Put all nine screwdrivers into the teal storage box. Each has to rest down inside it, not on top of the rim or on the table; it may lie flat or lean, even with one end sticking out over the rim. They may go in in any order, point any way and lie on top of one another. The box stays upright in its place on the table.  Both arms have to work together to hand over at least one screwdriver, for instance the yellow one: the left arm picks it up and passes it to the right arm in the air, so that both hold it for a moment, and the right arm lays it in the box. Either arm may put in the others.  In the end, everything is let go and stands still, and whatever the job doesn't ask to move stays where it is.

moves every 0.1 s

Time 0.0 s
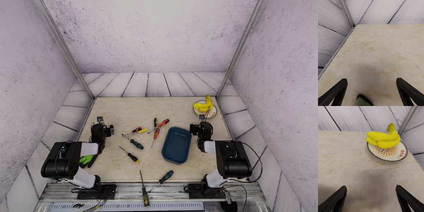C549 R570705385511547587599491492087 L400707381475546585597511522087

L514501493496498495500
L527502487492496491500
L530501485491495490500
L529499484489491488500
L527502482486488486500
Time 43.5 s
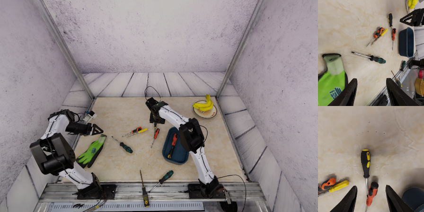C549 R495707391497595532600505494050 L406688358563574523577442475051

R492512513504497494500
R494511511504498494500
R494511510504498494500
R492511512504498494500
R492511511503498494500
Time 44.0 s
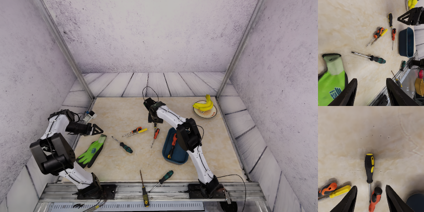C549 R492708394498594534600504496050 L406688358563574523577442475051

R495510509503498495500
R499510506502499495500
R501509504501499495500
R501509504501499495500
R501509504501499495500
R501509504501499495500
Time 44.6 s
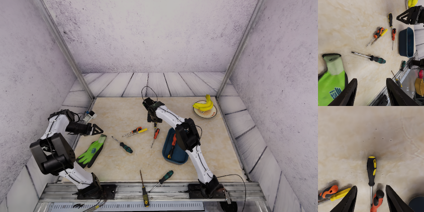C549 R492709395499594535600502497050 L406688358563574523577442475051

R500508503501499496500
R500505501501499497500
hold
hold
hold
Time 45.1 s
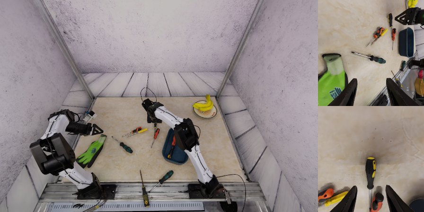C549 R492711396502593536600499498050 L406688358563574523577442475051

hold
R500511506
R500519510
R500526513
R501526512
R501518511
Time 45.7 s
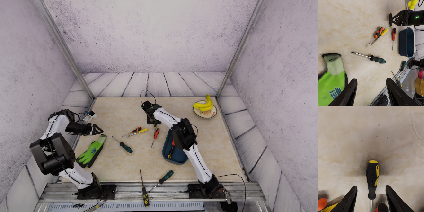C549 R491718397503594535600498499050 L406688358563574523577442475051

R502511512
R502508512501502502500
R502509512
R502510511
R503510509
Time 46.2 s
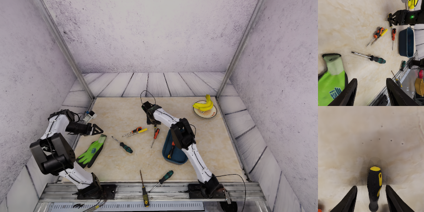C549 R490722399502593536600498499050 L406688358563574523577442475051

R503509509
R503508510
R502505509
R503504507
R503502506
